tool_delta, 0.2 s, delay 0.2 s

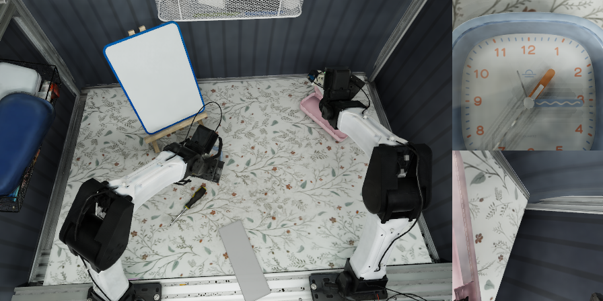R 373 689 564, 55 48 69, 39 -87 29, 78. L -87 803 341, 9 95 31, 96 0 -29, 88. Camera 836, -2 89 45, 100 2 0

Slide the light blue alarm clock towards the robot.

R500500500500500500499 L495538468498499503483
